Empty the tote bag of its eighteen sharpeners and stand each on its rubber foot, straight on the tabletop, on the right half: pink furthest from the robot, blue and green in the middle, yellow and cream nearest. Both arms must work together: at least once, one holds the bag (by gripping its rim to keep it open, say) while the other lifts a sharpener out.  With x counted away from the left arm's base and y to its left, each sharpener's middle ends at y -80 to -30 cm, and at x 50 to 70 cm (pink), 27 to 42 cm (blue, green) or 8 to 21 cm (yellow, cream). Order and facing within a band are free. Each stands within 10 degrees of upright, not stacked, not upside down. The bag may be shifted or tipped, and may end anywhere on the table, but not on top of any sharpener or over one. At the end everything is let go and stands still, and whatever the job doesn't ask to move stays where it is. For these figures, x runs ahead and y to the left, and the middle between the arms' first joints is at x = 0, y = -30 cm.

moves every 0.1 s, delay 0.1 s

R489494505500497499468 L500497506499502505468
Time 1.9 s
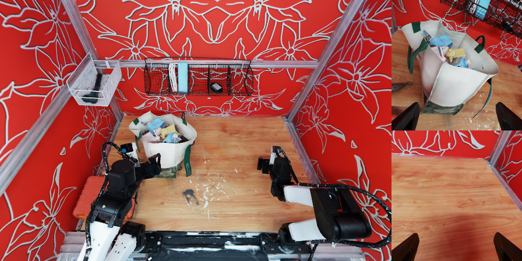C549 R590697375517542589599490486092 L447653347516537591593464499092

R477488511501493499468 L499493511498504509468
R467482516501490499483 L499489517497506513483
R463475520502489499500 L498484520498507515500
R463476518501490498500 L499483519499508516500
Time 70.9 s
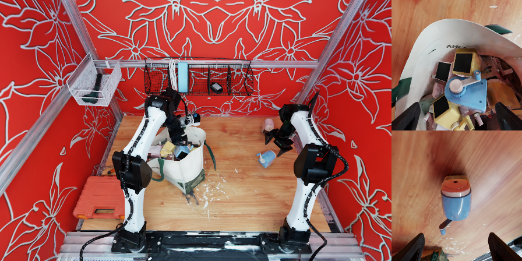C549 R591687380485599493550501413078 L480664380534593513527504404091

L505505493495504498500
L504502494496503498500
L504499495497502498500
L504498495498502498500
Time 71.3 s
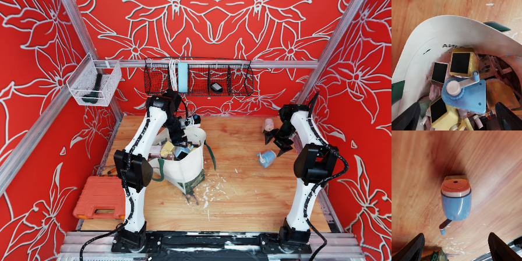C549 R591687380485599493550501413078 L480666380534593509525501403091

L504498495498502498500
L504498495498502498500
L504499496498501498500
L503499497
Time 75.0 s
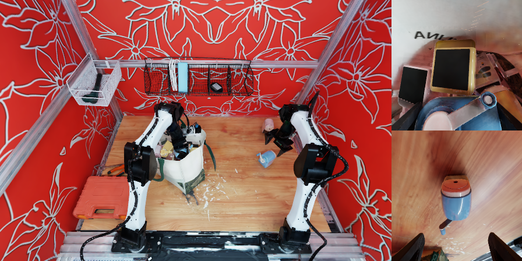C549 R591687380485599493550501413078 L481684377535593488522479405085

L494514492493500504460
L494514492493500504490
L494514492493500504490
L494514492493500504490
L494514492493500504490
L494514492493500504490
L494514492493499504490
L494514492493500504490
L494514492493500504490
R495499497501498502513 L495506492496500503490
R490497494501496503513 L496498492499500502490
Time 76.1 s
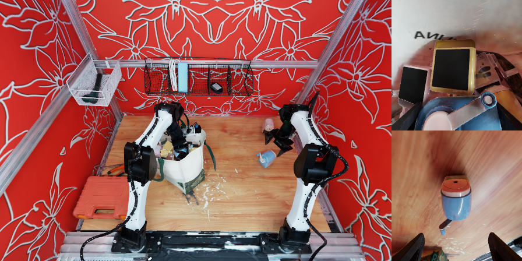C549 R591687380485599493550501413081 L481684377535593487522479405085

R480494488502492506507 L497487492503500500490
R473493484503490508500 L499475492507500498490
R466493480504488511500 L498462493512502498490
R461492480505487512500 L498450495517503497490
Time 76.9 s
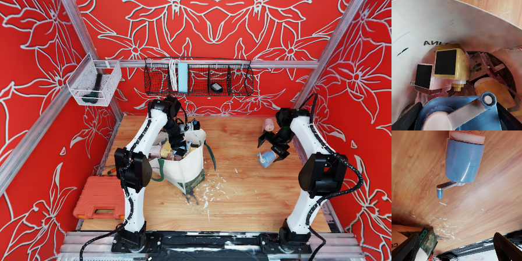C549 R577680368474597496564515425090 L480671375537593501517494402085

R471497485503490511500 L499449500524509500490
R472497485503490511500 L500447497525509500490
R470496484503490511500 L501444494527510501490
R474498485502491510500 L501450494524508500490
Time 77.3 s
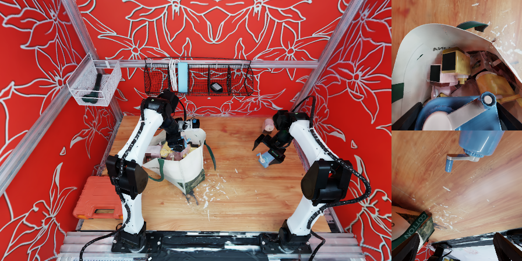C549 R570678363466594497570523433090 L479660374537592512507510401085

R472496484503490510500 L502446489525509500490
R472496484503490511500 L503445486526510500490
R474498485502491510500 L502453488523508501490
R473497485502490510500 L504453482524509500490
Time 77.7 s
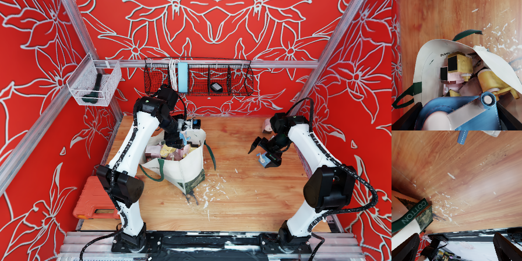C549 R563676358460592497574530440090 L481649369538589524498527404085

R473497485502490511500 L504454478524509500490
R475498485502491510500 L504458480523509500490
R475497485502490510500 L506457477524510499490
R475496485503490511500 L507459474524510499490
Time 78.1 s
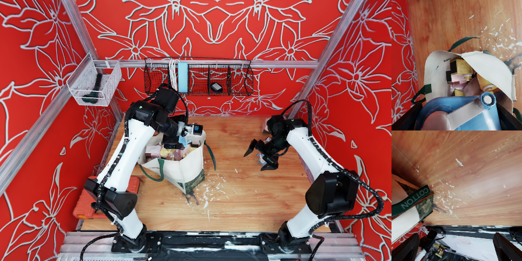C549 R557674353455589496577537448090 L483640361540586532487540409085

R476497486502490510500 L507464474523509499490
R476498485502490510500 L508466471523510498490
R475497486502490511500 L508469470523510497490
R476498486502490511500 L509472470522510497490
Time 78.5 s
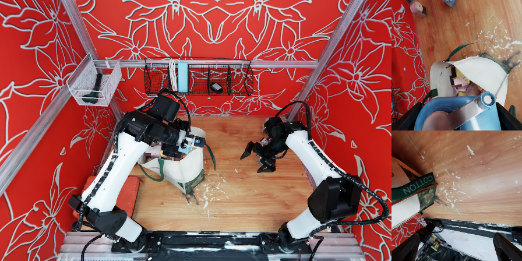C549 R552673349450586495579543457090 L486635350544582538475551418085

R476497487502490511500 L510478470521511496490
R476496487502490511500 L511483470520511495490
R477496487502490511500 L511488471519511495490
R477496486502490511500 L513492473519512495490
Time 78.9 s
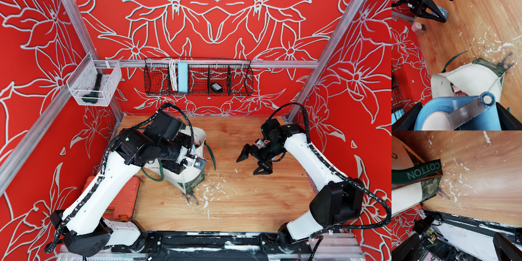C549 R547671346445583493580550465090 L489636336549579538462558428085

R478497486503490511500 L514496476518511494490
R478497486503490511500 L516500478518511494490
R482498490501493509500 L512492490515506493490
R482497491501493509500 L513493494515506492490
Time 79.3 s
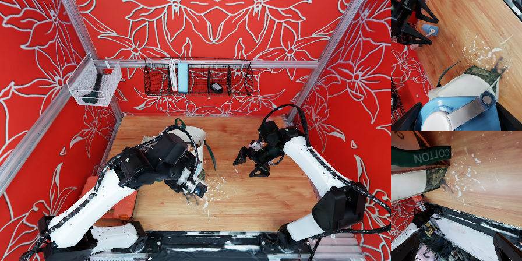C549 R542670342441580491579556474090 L492643323553578535449562440085

R482498491501492509500 L516497494515507492490
R480497488502490510500 L518507487516509493490
R483498490501492509500 L515497492514506492490
R483497490501492509500 L517497497515505491490
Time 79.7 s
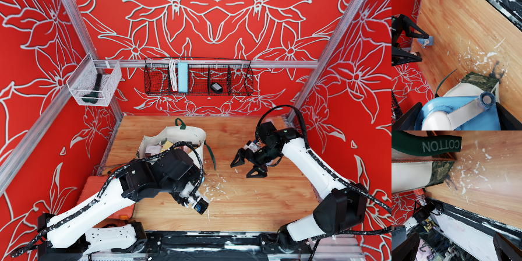C549 R539669340438577489578560481090 L496652317554578532440563450085

R483497489502492510500 L520498499516506490490
R481497487502491510500 L522509496516508492490
R484497489501493509500 L518499499514506491490
R484496491501492509500 L521497503516505490490
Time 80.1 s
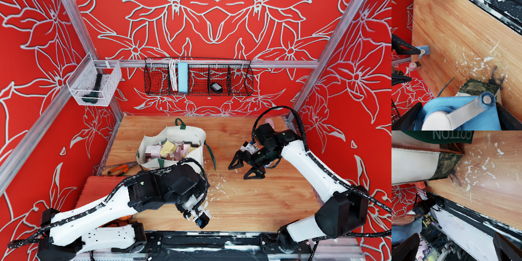C549 R535667337435575487576564488090 L499662312555578531433563460085

R484497490501492510500 L524498504518506490490
R482497488502491510500 L526506502519507491490
R483497488502491510500 L528510506521508493490
R484496490502492510500 L531507512523507492490
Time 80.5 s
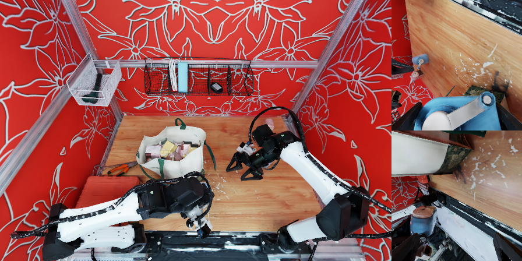C549 R532666335432572484573568495090 L503672310556577532428564474085

R486497492501493509500 L530500515521505491490
R489499494499495507500 L529494518521504490490
R491500495499496506500 L528487520521502489490
R493500496498497505500 L526486520520502490490
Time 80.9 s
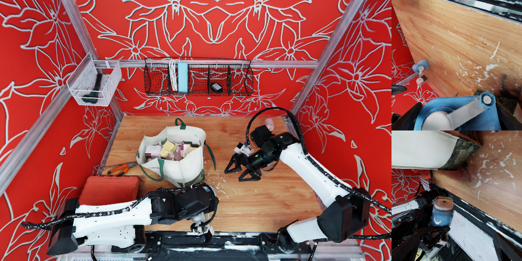C549 R530665333430570483571571499090 L508682311555574538423563489085

R493501496498498505500 L523484518518501490490
R493501496498498505500 L519480515515500490490
R493501496498498505500 L517479514514500489490
R494500497498498504500 L516479514513499490490
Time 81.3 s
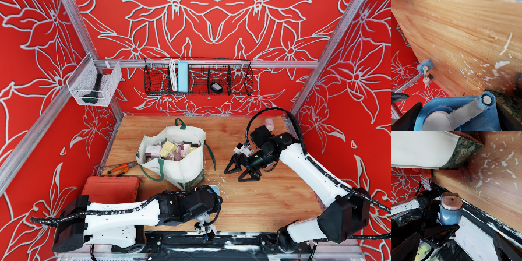C549 R530666332429568482570572500090 L512685314556570543422563500085

R496499499499499503500 L514481514512499491490
R498500500 L514482514511498491490
L513482514511498491490
L512481514511498491490
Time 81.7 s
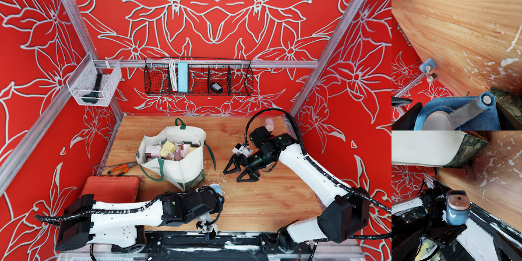C549 R529665332427566481567574500090 L514686316557568546421562505085

L511479512510498491490
L510477510508497490490
L509477509507497489490
L508477508506497490490
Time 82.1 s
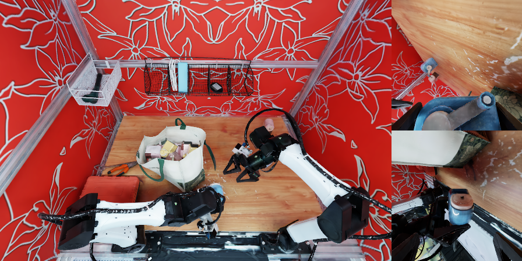C549 R528665332427566481567574500090 L515687317557567548421561508085

L507478508506497490490
L507478508505497490490
L506480507505497491490
L505483505503498492490
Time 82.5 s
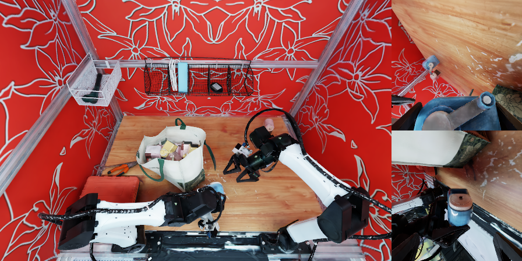C549 R528665332427566481567574500090 L515685318558564551423563509085

L503487503502499494490
L502492501501500497490
L501498500
hold
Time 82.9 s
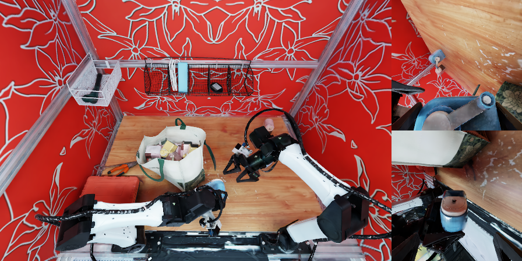C549 R528665332427566480567574500090 L517681319561559553427567510085

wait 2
R492505497
R483510493499501498500
R473517490
R469519492500503498500
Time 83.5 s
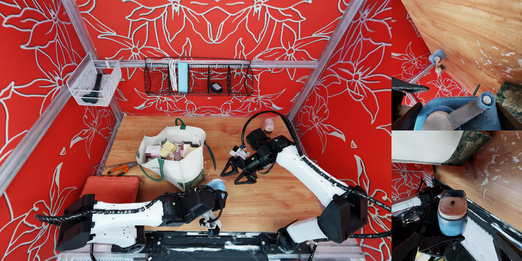C549 R525668329428566477568574500090 L517681319561559553427567510085

R470519497502504499500
R471517502504505500500
R476512506504506501500
R481509507504506501500
